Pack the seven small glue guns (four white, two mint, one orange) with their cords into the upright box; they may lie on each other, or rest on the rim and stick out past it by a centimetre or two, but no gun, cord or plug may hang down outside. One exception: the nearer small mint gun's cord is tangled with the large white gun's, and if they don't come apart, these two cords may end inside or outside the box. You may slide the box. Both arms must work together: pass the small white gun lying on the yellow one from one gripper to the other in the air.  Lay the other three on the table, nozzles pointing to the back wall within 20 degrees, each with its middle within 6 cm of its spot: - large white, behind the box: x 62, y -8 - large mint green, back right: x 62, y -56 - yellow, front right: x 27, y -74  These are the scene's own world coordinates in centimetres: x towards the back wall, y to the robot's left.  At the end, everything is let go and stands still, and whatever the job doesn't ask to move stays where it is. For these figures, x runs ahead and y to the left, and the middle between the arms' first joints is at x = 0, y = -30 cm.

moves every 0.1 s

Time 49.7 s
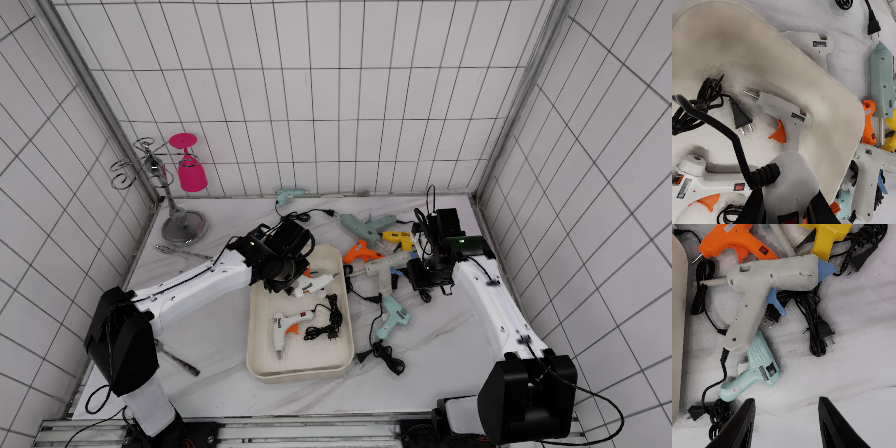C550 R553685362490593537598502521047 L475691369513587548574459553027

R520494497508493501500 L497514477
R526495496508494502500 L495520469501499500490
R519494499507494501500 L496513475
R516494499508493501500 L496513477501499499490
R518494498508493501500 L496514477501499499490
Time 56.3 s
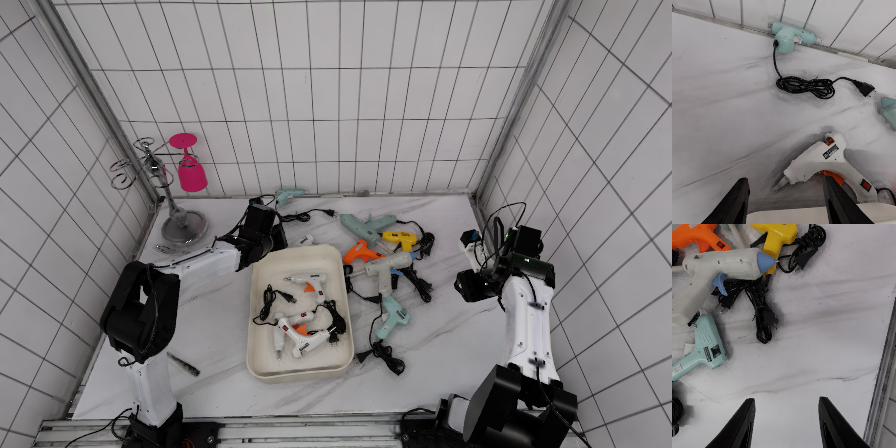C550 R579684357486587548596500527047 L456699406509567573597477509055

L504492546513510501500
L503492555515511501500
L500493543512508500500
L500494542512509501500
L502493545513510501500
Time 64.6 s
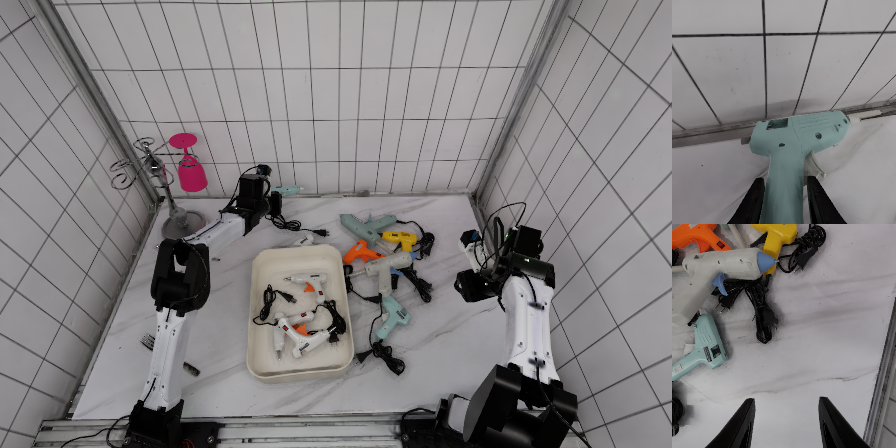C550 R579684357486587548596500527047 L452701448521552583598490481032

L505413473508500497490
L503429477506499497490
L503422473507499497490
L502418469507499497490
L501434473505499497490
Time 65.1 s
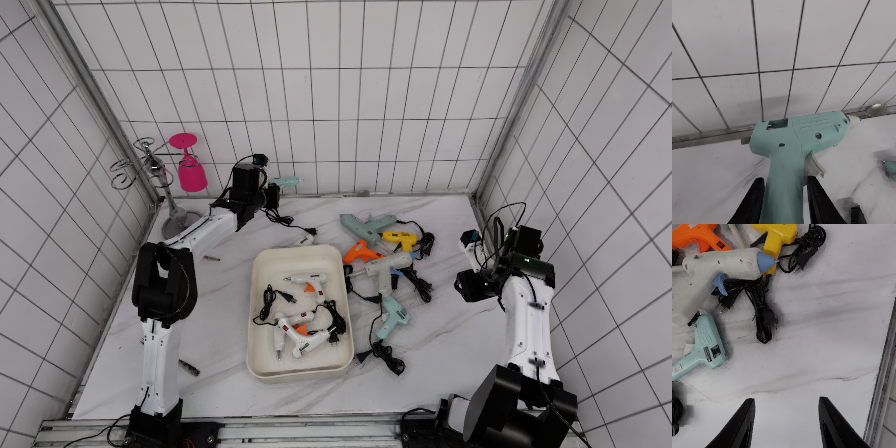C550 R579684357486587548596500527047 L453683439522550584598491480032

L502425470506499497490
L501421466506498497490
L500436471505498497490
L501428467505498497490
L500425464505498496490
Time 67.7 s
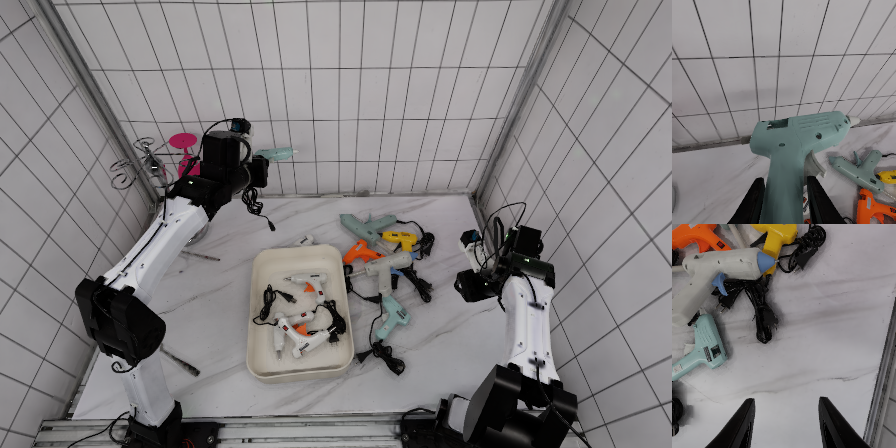C550 R579684357486587548596500527047 L455641417522543587597490480032

L501506502
L501505501
L501503500
hold
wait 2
L501500485
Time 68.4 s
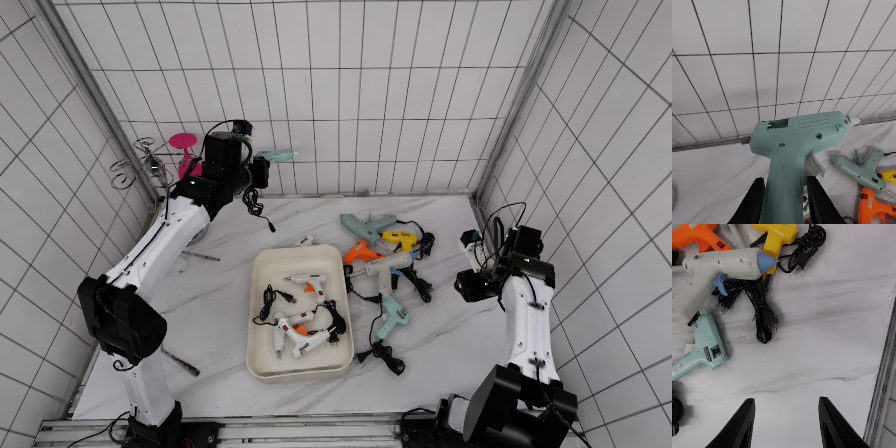C550 R579684357486587548596500527047 L455642417522544587598490480032

L503500470499500500490
L504499455
L502486460
L499477459503499497490
L497479459503497497490
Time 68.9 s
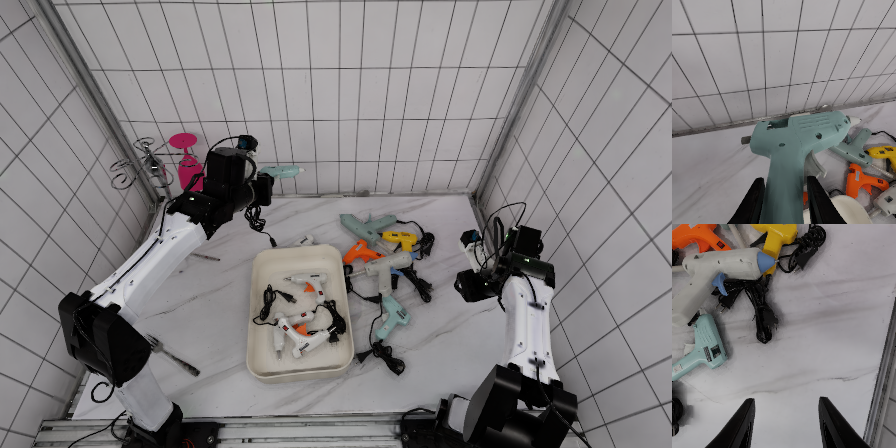C550 R579684357486587548596500527047 L458644404525547585597491477032

L497489453501497498490
L498492462500497498490
L498492462500497498490
L496494460500497499490
L495498452498497499490
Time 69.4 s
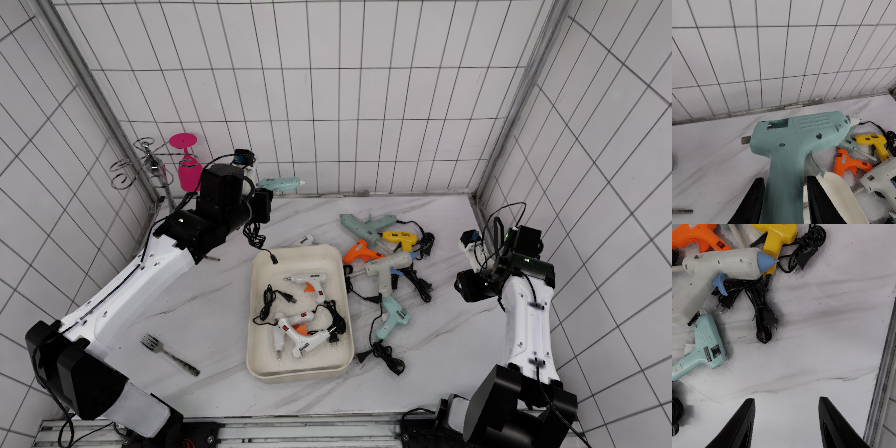C550 R579684357486587548596500527047 L460643390526546585597490476032

L495496460499497499490
L494496461499496499490
L493499459498495500490
L495504452497496501490
L493503462497496500490
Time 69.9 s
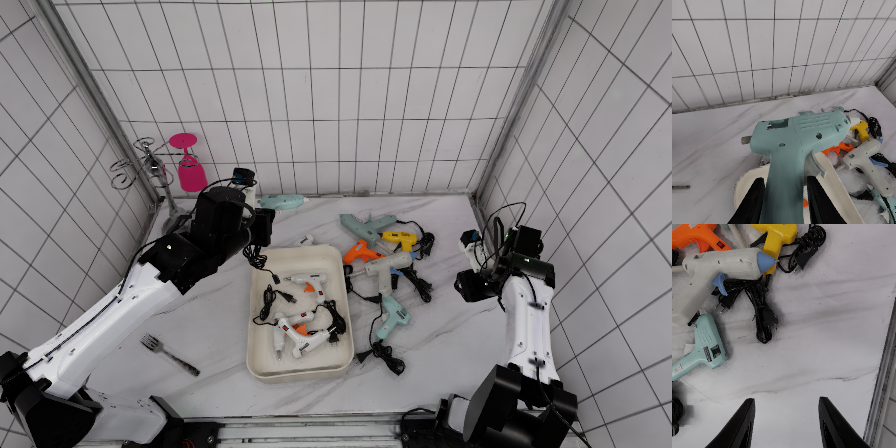C550 R579684357486587548596500527047 L464641374528546584596490474032

L490502462497495500490
L490504461497495500490
L491507454496495501490
L491506462497496501490
L488511465497494501490
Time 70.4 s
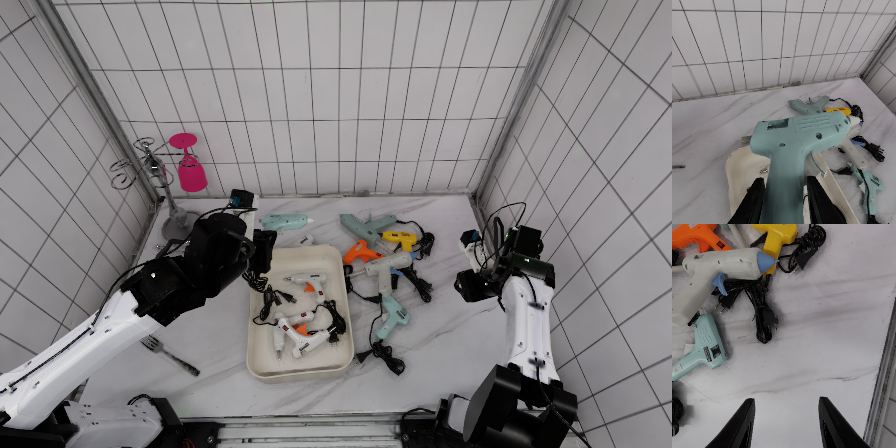C550 R579684357486587548596500527047 L466640360531546583595488471032

L487519465496494502490
L488526459496494503490
L489519469497495502490
L486526482497493502490
L484535492498492501490
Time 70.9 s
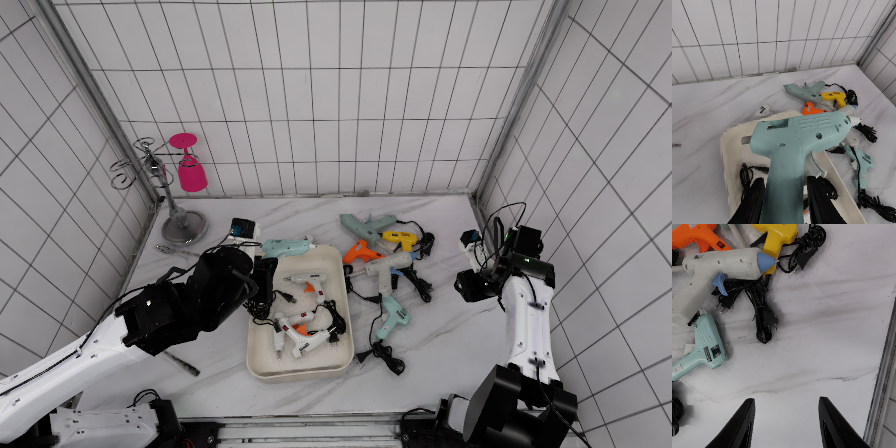C550 R579684357486587548596500527047 L467647347530549582595488472032

L486546493497493502490
L489533495499495501490
L493525504500495498490
L494524512500494496490
L495532516499494497490
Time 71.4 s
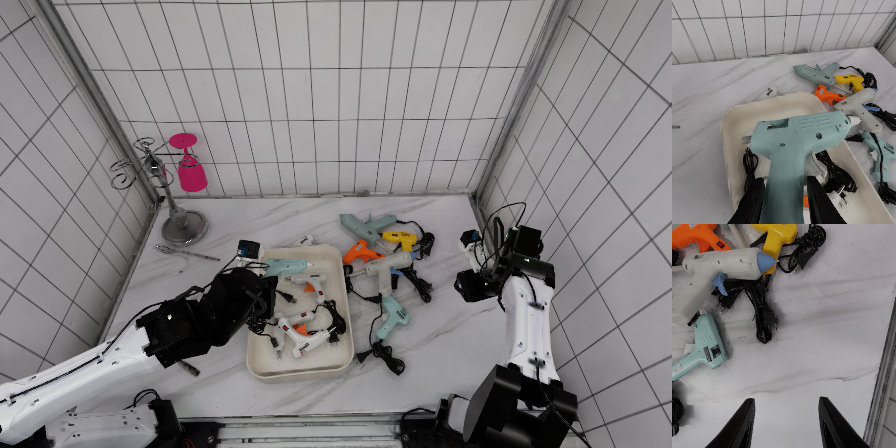C550 R579684357486587548596500527047 L465663347526553581596490476032

L495527513498496498490
L499529517497497498490
L501531521496497499490
L501536527495497499490
L501530519495498500490
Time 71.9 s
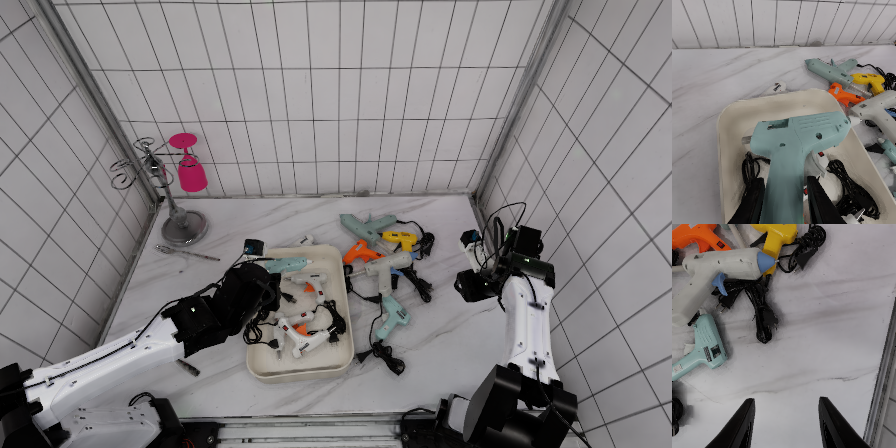C550 R579684357486587548596500527047 L464675356522556580598487482032

L501529519496499500490
L502528521496499499490
L500535527495498500490
L499530520495499500490
L500529519496499500490
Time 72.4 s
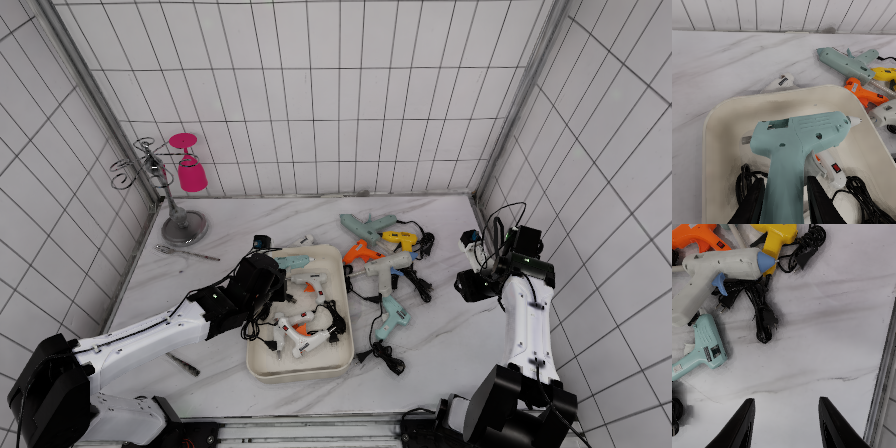C550 R579684357486587548596500527047 L465685366520560577598486485032

L501528521496499499490
L501532525496498500490
L500528520496498500490
L501519518497499499490
L502510518
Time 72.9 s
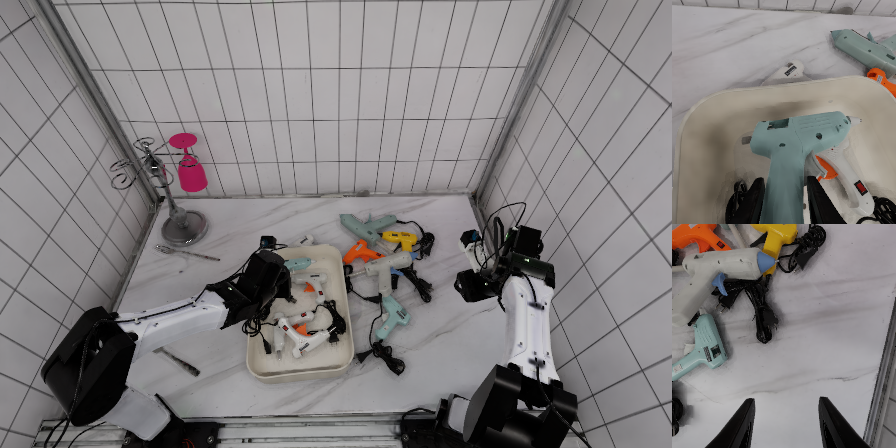C550 R579684357486587548596500527047 L465698373519565574598485488032

L502509518499499499490
L502509516
L501507513499499500490
L500505511
L499504510499498499490
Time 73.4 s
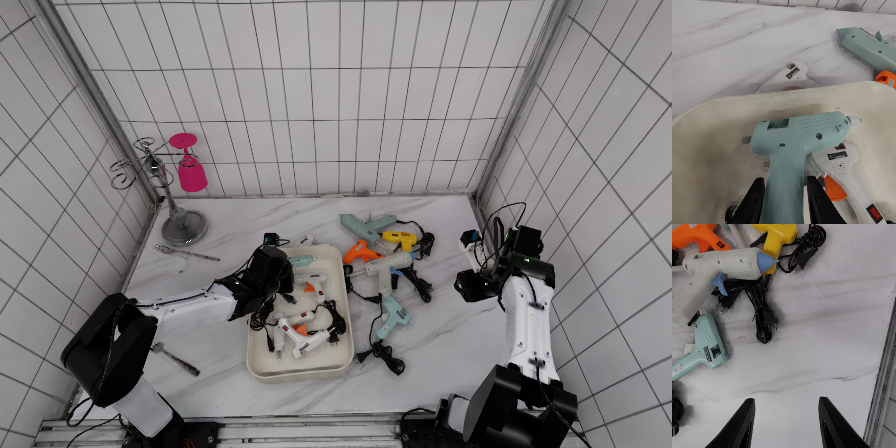C550 R579684357486587548596500527047 L466702378519566573598485489032

L499504509
L499505508
L499504509
L499502507
L499500506
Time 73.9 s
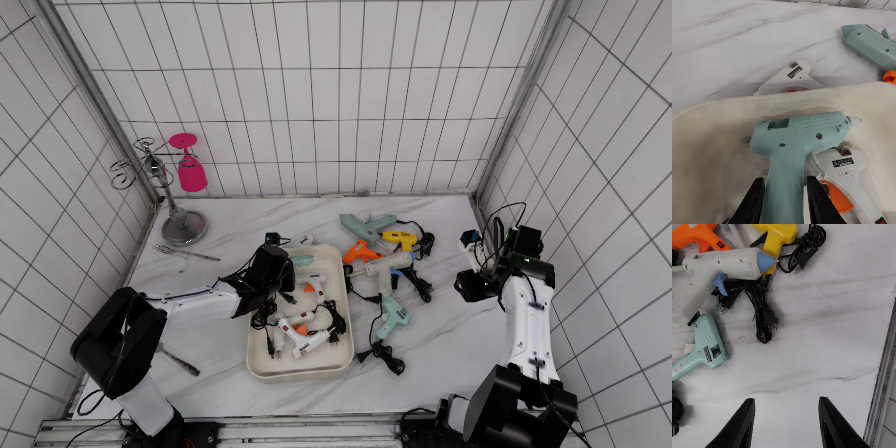C550 R579684357486587548596500527047 L466704380518566572598484489032

L498498504
L498498504
L498498503
L498498503
L498499502
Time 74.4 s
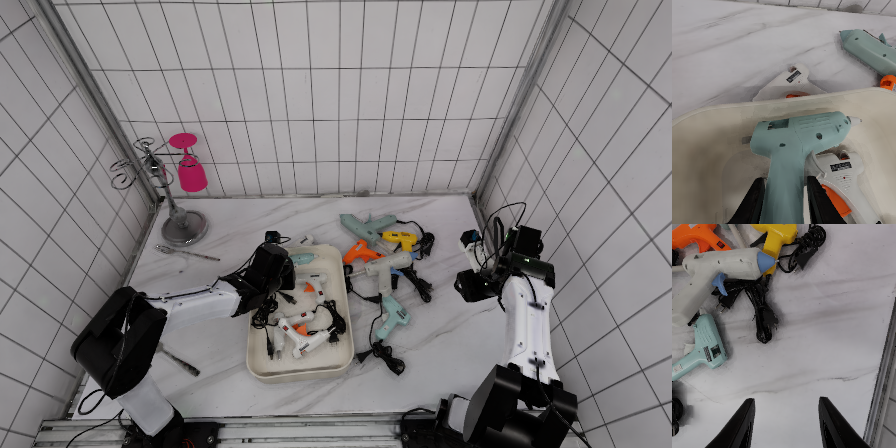C550 R579684357486587548596500527047 L467703381519565573598483489032

L497501501
L497503499
L498503498
L499503498
L499502498
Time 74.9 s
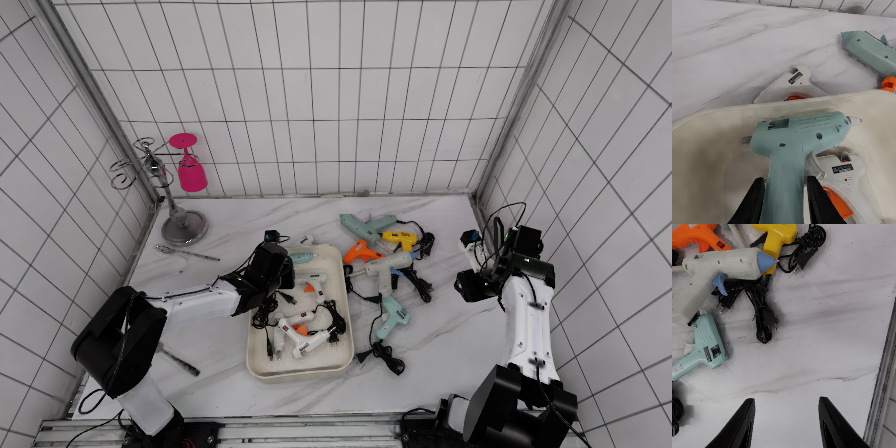C550 R579684357486587548596500527047 L466703381518566573598484490032

L499502499
hold
hold
hold
hold
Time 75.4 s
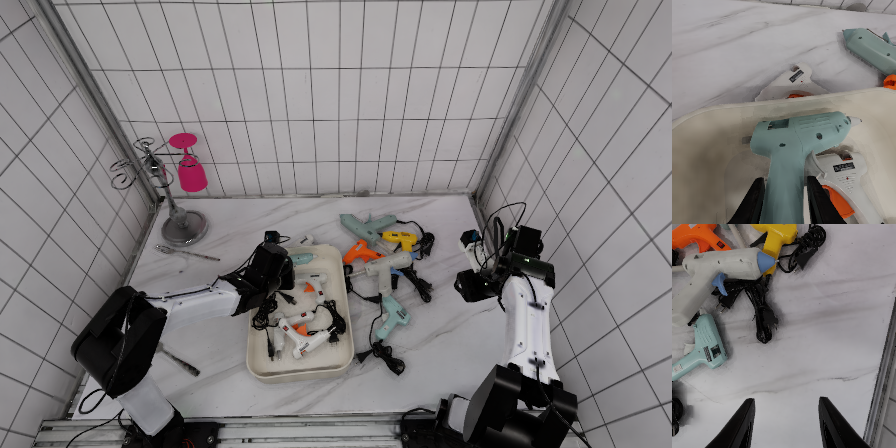C550 R579684357486587548596500527047 L466704381518566573598484490032

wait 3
L504505500
L507510500
L510513500
L508507501
L509502501
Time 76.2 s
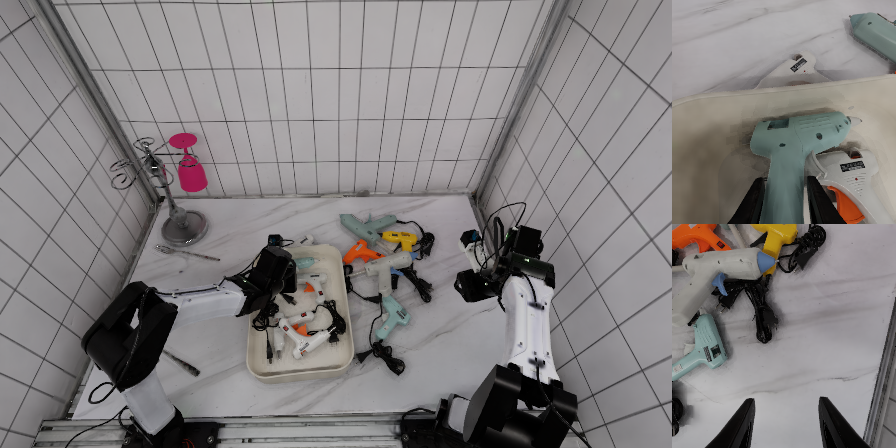C550 R579684357486587548596500527047 L467708381517568571598486491032

L509501501
L509504501
L510505501
L510505501
L509505500
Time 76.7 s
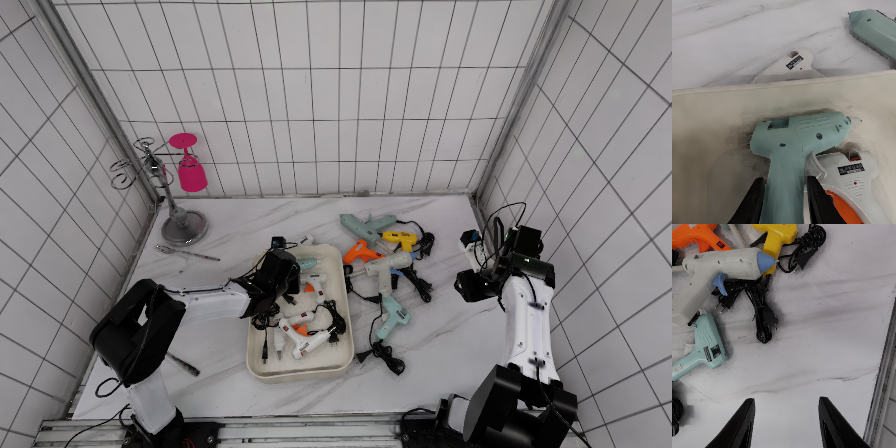C550 R579684357486587548596500527047 L469711382517567572599486491032

L508502500
L506501500
L505501499
L505501499
L505501499
L505501499
L505501499
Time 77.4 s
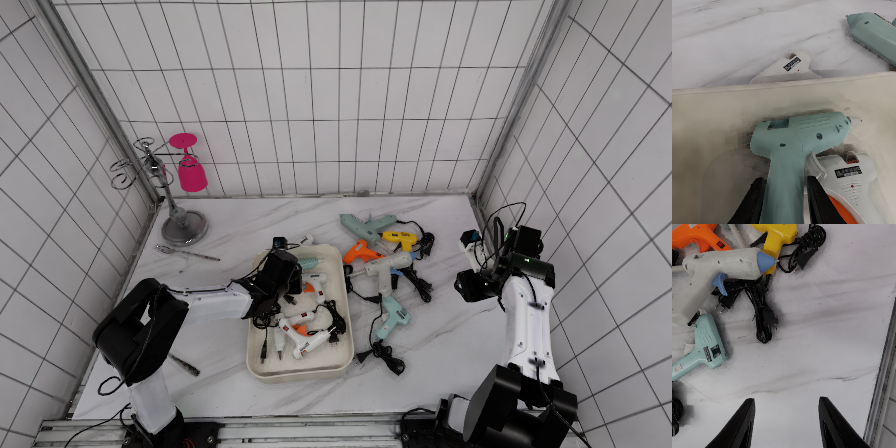C550 R579684357486587548596500527047 L470711382517566573598485491032

L503501499
L502501499
L501501499
L501501499
L501501499
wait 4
L500501499499500500517
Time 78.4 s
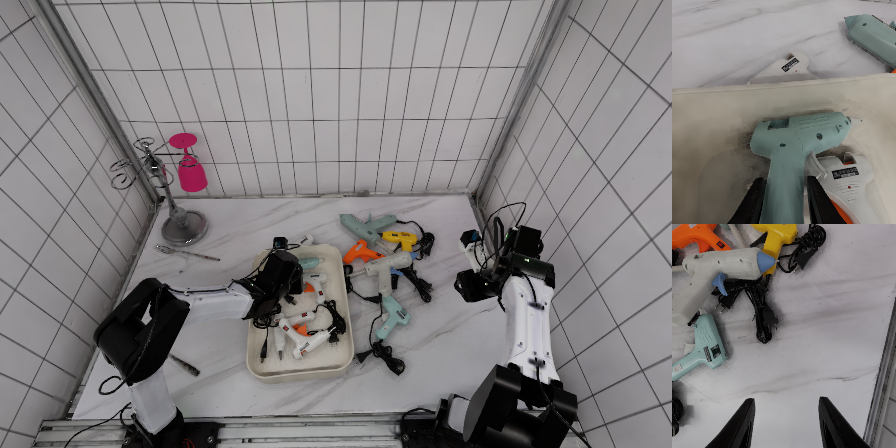C550 R579684357486587548596500527047 L470711382517566573598484491032

L500501499499500500517
L500501499499500501515
L498500500
L497500501
L497501500
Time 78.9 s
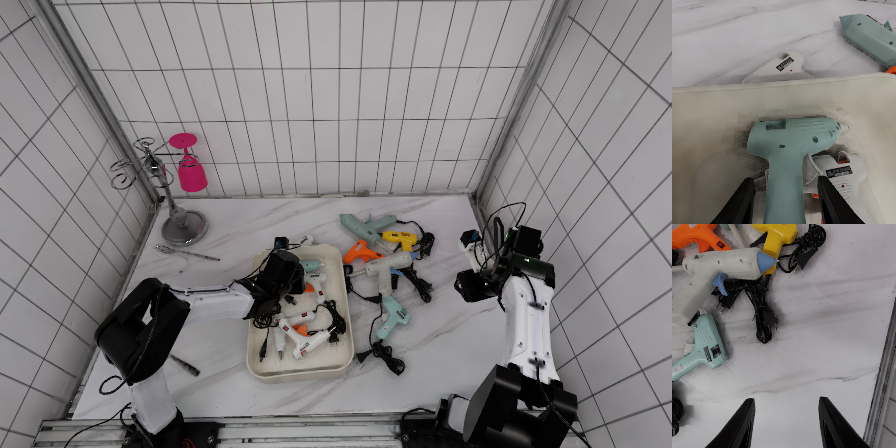C550 R579684357486587548596500527047 L471711382519566573598483491047

L496477499
L496452500
L497432506
L496420511501501500500
L493444515498509501500
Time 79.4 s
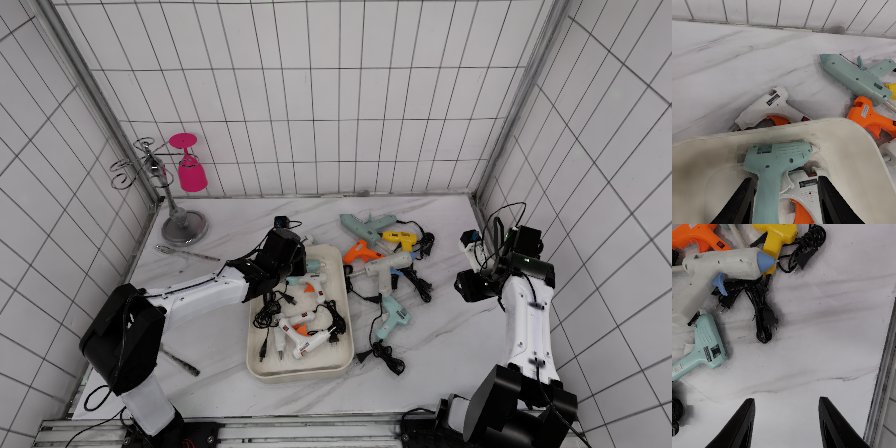C550 R579684357486587548596500527047 L474690386520564574598481489047

L490475515494518504500
L488503519491524507500
L495513523491529507500
L504517528492533505500
L506518529492534504500
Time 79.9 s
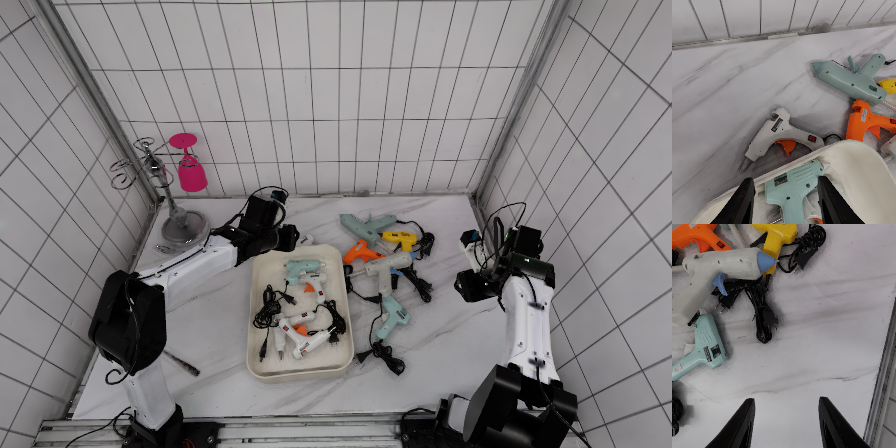C550 R579684357486587548596500527047 L469688399533570563593484468047

L506515529493535503500
L506512528494535503500
L505513525493535502500
L504516522493535502500
L503528514490531502500
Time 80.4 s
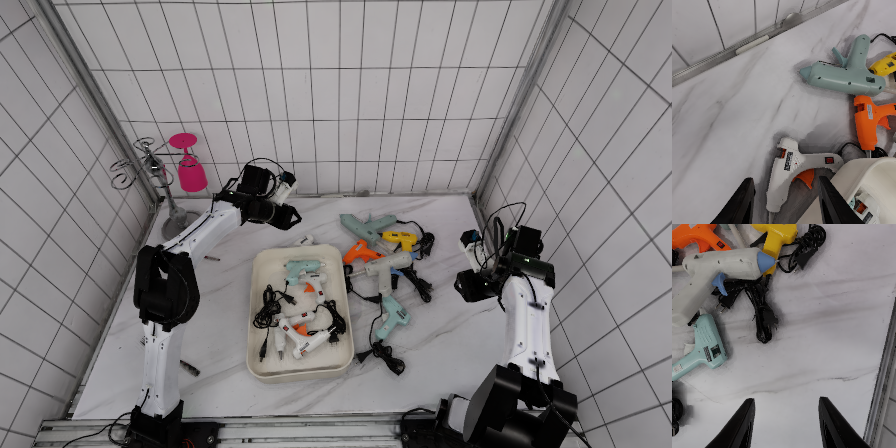C550 R579684357486587548596500527047 L470692418551574544577484438047

L501538505488526503500
L501537494488520503500
L500536487488514502500
L499530484490509501500
L498524487492506501500
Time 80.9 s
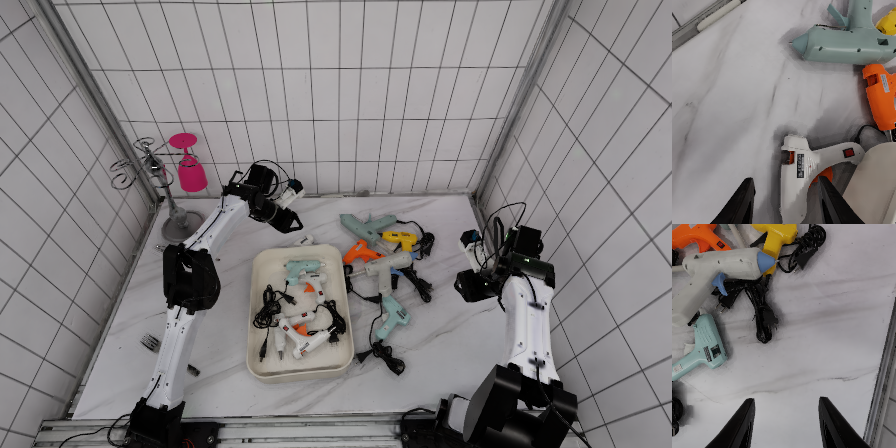C550 R579684357486587548596500527047 L471704420554580527566480427047

L498521492494504500500
L498520494495503500500
L499518495496502499500
L499515496497502499500
L499515496496502499500
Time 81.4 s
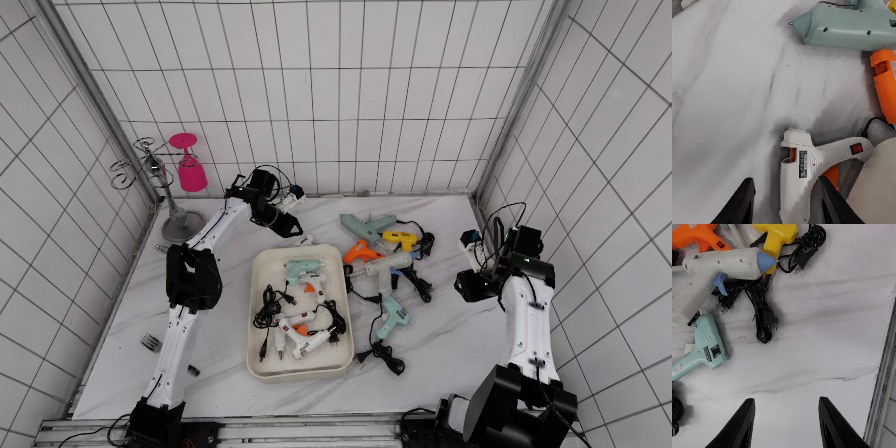C550 R579684357486587548596500527047 L470709419553581523565478427047

L499516497496502499500
L499518497496502499500
L499514496497502499500
L499508496498502499500
L499505497
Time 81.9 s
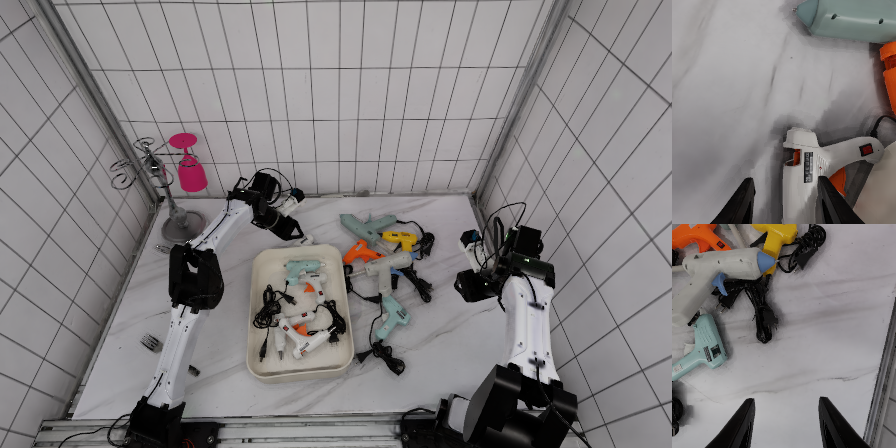C550 R579684357486587548596500527047 L470712419553582522565477428047

L499505496498502499500
L499505496498502499500
L499505496498502499500
L499505496
L499505497
L498505497
L498505498
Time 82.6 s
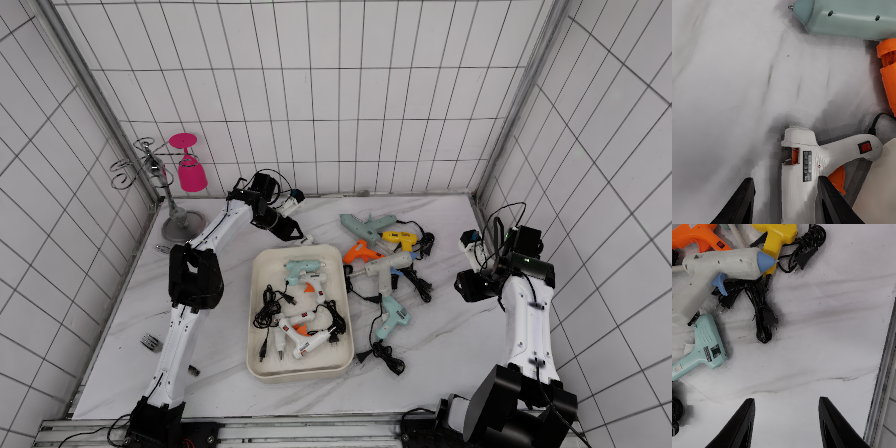C550 R579684357486587548596500527047 L470713418554582520564476427047

L499503498
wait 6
L501498501
L501498501
L501498501
L500498501
L497500490496500502500
L494501479492500504500
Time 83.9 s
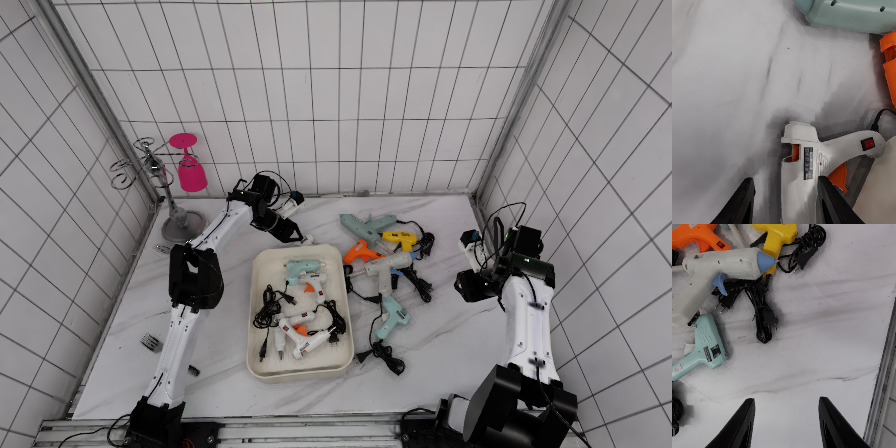C550 R579684357486587548596500527047 L470715417554583517564474428047

L494501469489500505500
L496495465488500506500
L498486470491500505500
L499486474492500505500
L501489485496500503500
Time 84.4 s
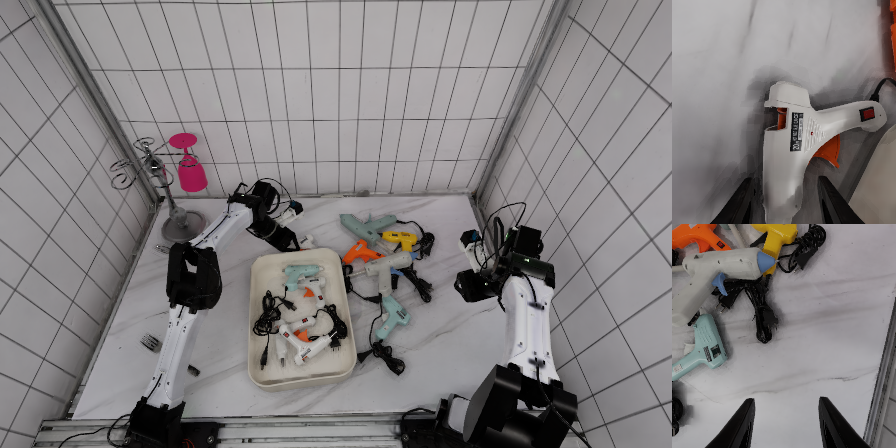C550 R579684357486587548596500527047 L468719409550586508565468431047

L501491495
L501495499
L501499500
L501508500
L501513500497500502500
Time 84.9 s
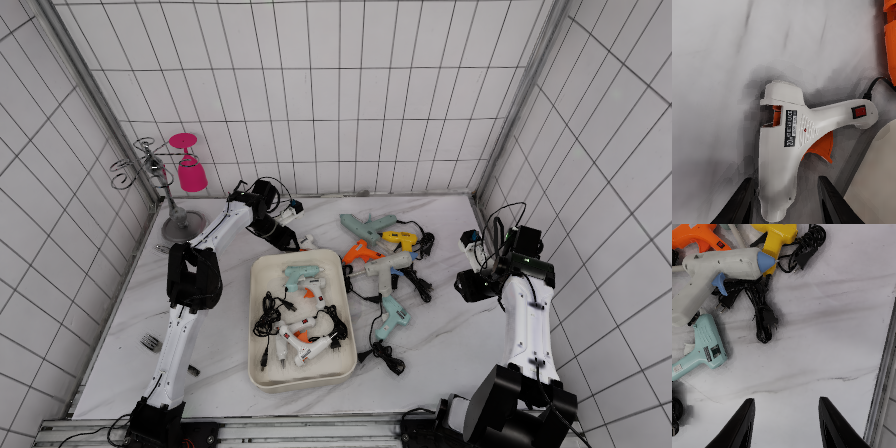C550 R579684357486587548596500527047 L468718409550586507565468431047

L501515501497500502500
L500514501498500502500
L500511500498500502500
L500508500
L500508500
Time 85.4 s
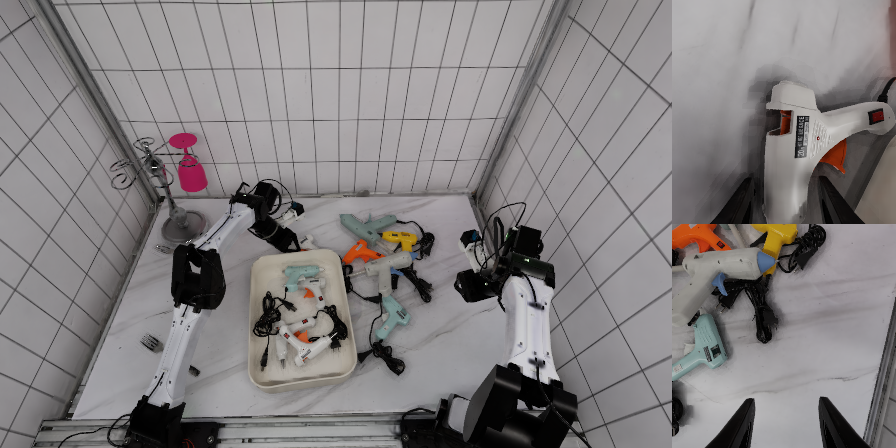C550 R579684357486587548596500527047 L468721410549587506565467432047

L499508499
L499508499498500502500
L499508499
L499508498
L499508497498500502500
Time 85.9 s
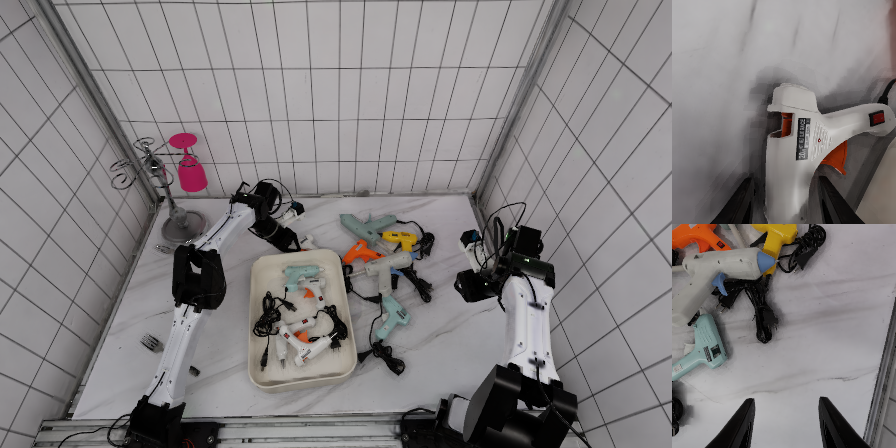C550 R579684357486587548596500527047 L468721410550587506565468432047

L499508497498500502500
L499508497498500502500
L499507497
L499507497
L499507497
L499507498
L499507498
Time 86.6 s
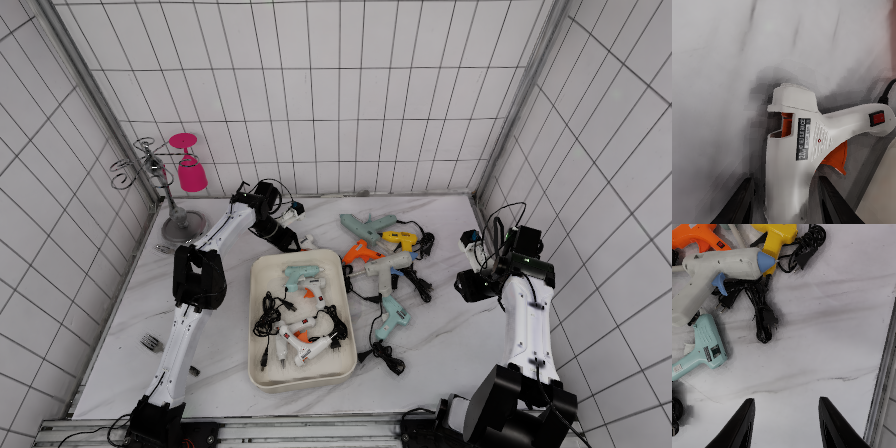C550 R579684357486587548596500527047 L468721410549587506565467432047

L499507498499500502460
L499507498499500502460
L500505498499499501466
L500504498498499501466
L500504497498499501466
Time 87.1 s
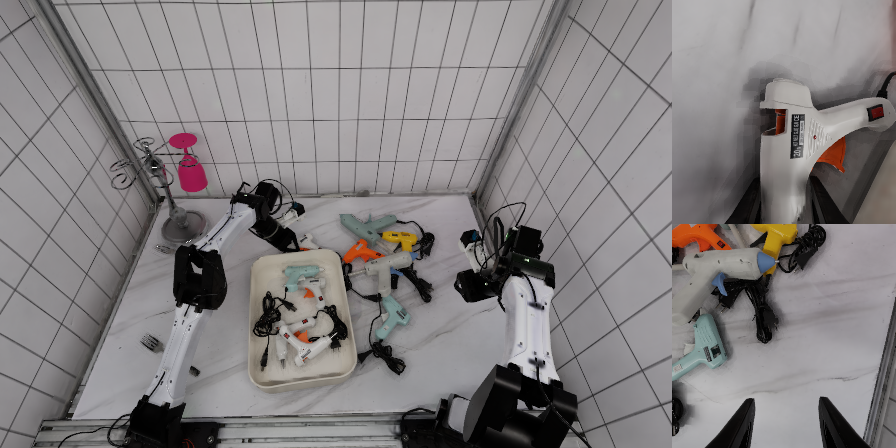C550 R579684357486587548596500527047 L468721410549587506565468431034

L499481499502499499490
L499458502507499497490
L499436501510499495490
L499414502514499493490
L500416505515500493490
L503421510516500492490
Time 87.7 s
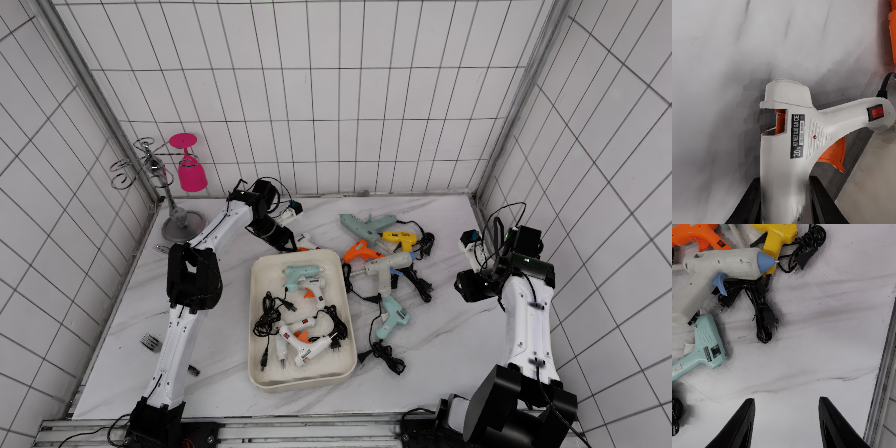C550 R579684357486587548596500527047 L467715408547588507566469432034

L505411504515498491490
L504423502513498492490
L504428503512498492490
L505414498514496490490
L505421500513496491490
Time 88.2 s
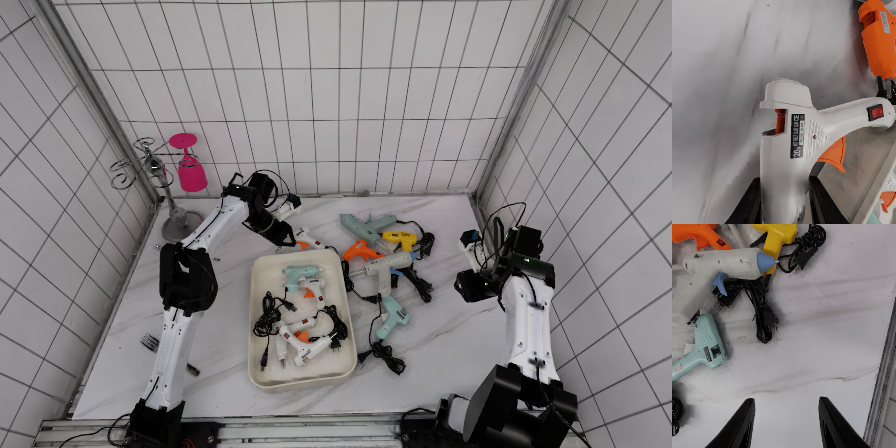C550 R579684357486587548596500527047 L466707406547588509568470433034

L505425502513497491490
L508412497514496490490
L507420497513497490490
L505424498513498490490
L506411490514496489490
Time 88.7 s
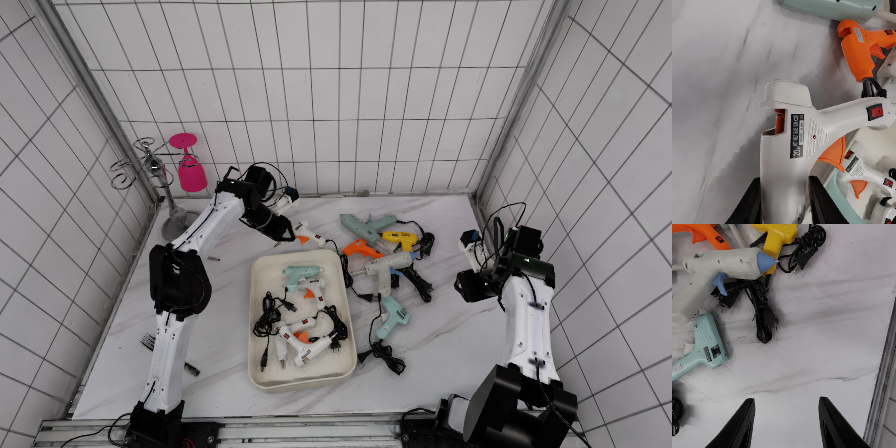C550 R579684357486587548596500527047 L467698403547587513571471436034

L505422492512497490490
L505428496512498490490
L506415493514496489490
L504422495513496490490
L504424496514497490490
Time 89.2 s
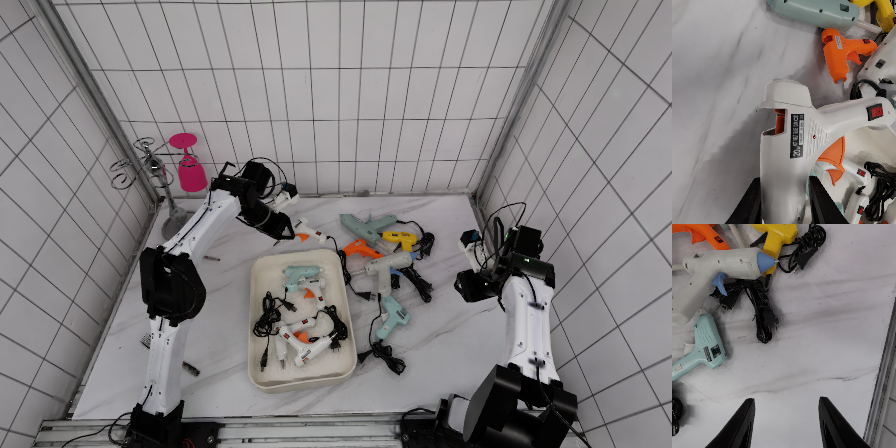C550 R579684357486587548596500527047 L468690399548586515573470439034

L504411490515495489490
L502422492513496490490
L503410483513494490490
L502419487513496490490
L502427491513497491490
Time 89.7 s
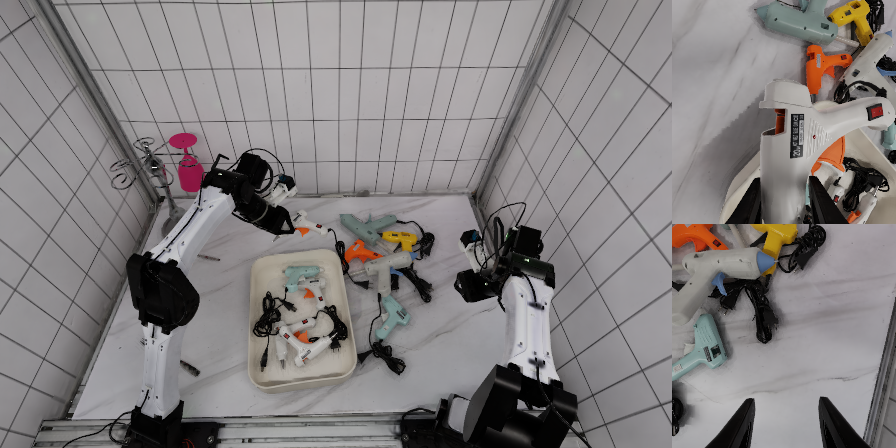C550 R579684357486587548596500527047 L469679395548585519576470442034

L502415487514495490490
L501421490514496490490
L501424491514497490490
L500411485515495489490
L499417488515496490490
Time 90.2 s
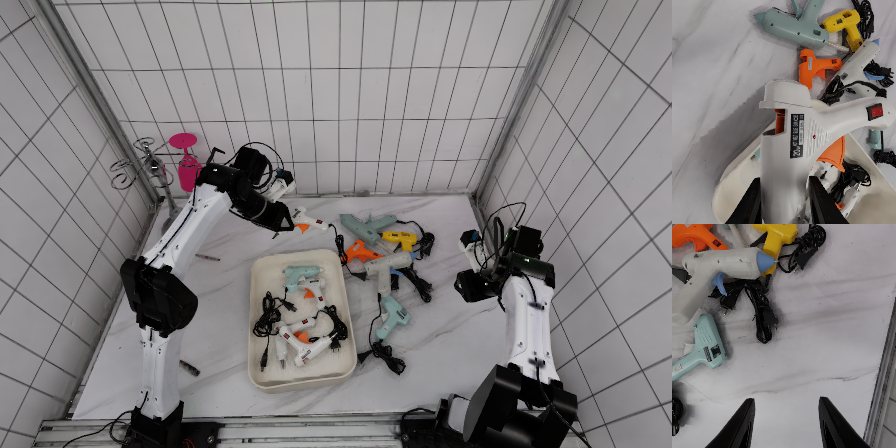C550 R579684357486587548596500527047 L470672392548585521578470446034

L500423490515497490490
L500413482515496489490
L499421484514496490490
L499426487515497490490
L498440490513499490490
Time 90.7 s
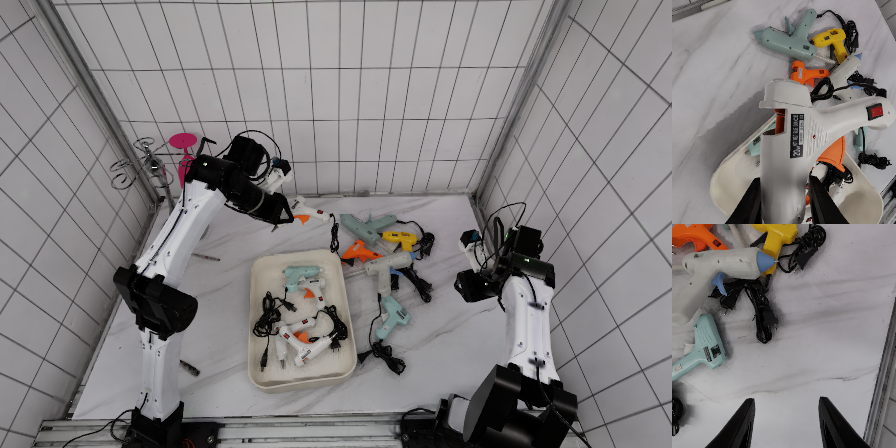C550 R579684357486587548596500527047 L471662389548584526580470448034

L497447492512499491490
L498448494512499491490
L498448494513500491490
L498450494513500491490
L500455495512501492490
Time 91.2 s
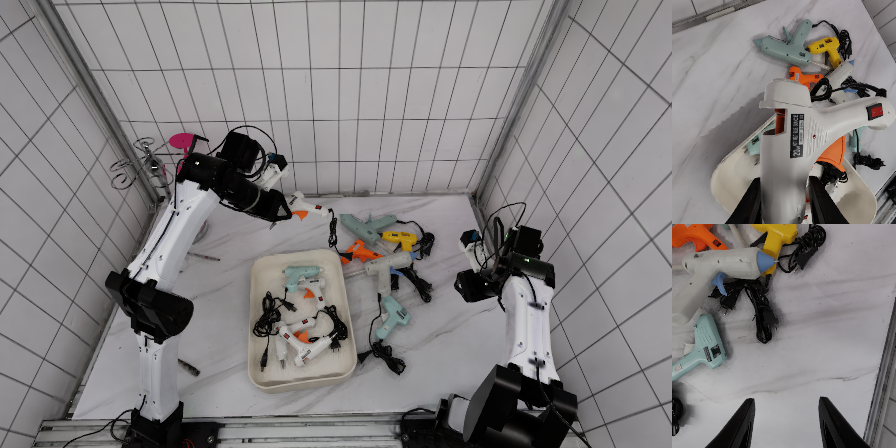C550 R579684357486587548596500527047 L470654387550581530579471447034

L502468497509501494490
L502486500504501496490
L502501503
L501506503
L500507503
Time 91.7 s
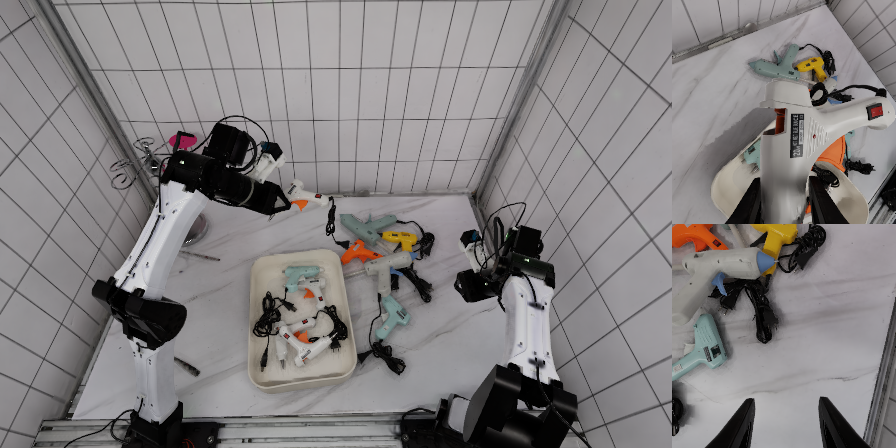C550 R579684357486587548596500527047 L471647386555576536577470444034

L499507502
L499507502
L499507502
L500506501
L500505501
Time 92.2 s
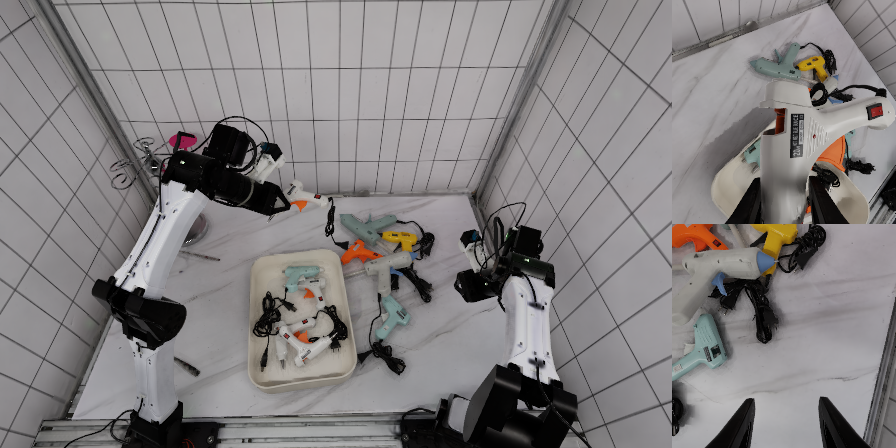C550 R579684357486587548596500527047 L470648387555576535577470444034

L500504501
L501503501
L501503501
L500503501
hold
hold
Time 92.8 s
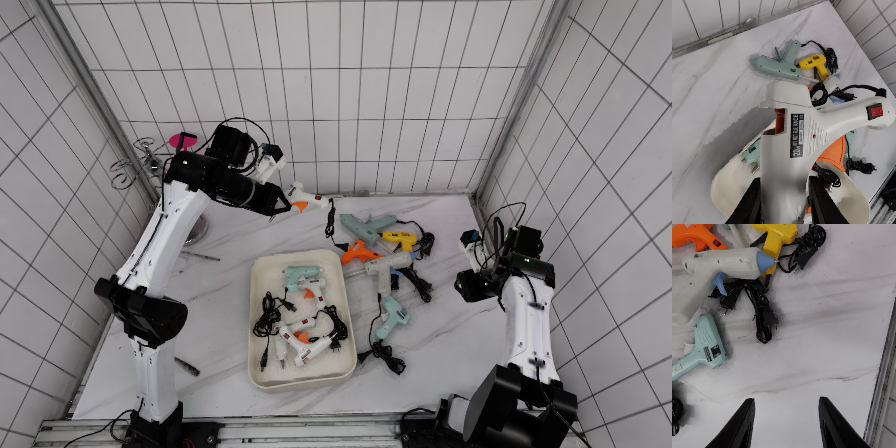C550 R579684357486587548596500527047 L471649387554577534578470445034

hold
L501497488501492500490
L502497476501484500490
L502492466502477500490
L505474464508474498490
L503468470511471496490
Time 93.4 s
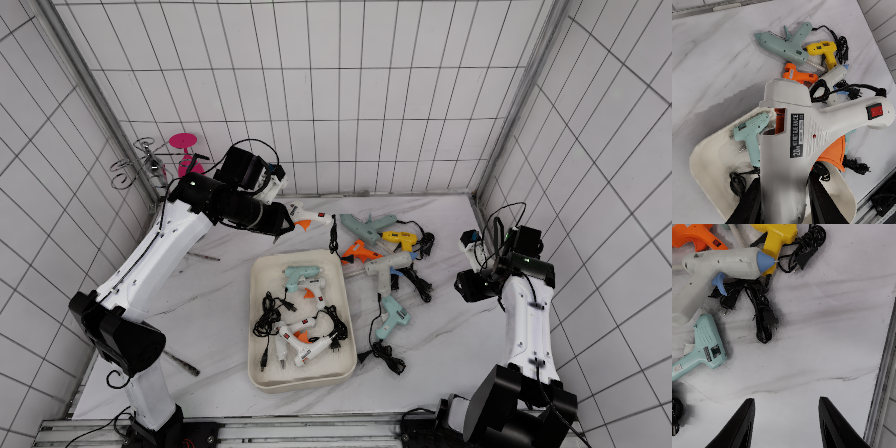C550 R579684357486587548596500527047 L473653374546580538586470460034

L498474474510469497490
L496481476508467498490
L495485476507466499490
L493486475507465499490
L490485473507465498490
